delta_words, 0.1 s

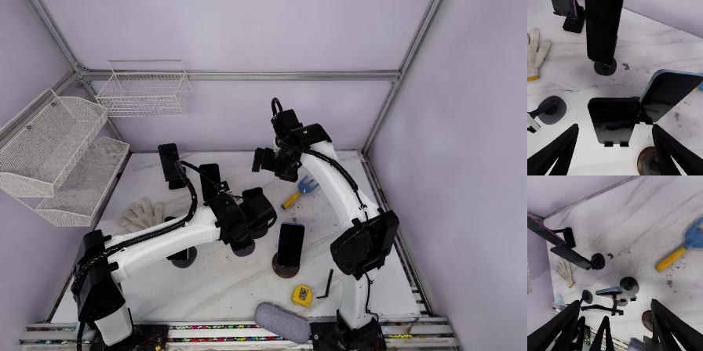R 18 555 472, -37 87 33, 92 40 -1, 92. L -90 631 349, -19 79 59, 93 -6 37, 92. Camera 795, 1 77 64, 100 -1 0

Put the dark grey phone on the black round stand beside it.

R right 0 tipaway 0 open 1 L right 2 down 18 away 6 tipaway 1 tipright 1 open 1
